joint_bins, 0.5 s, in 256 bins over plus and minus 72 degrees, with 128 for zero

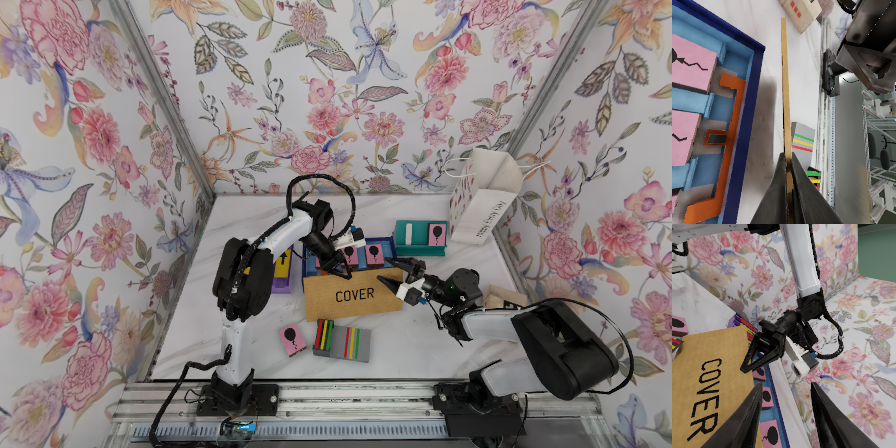R joints 21 82 16 73 -46 -47, 261 -72 219, 38 92 10, 54 -30 79, 50. L joints -26 119 98 -73 47 44, 292 23 141, -36 -64 -68, -81 -15 57, 6. Camera -135 57 881, 64 0 -77, -1 -100 0

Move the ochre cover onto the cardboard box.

128 128 128 128 128 128 135 128 128 130 126 127 128 0
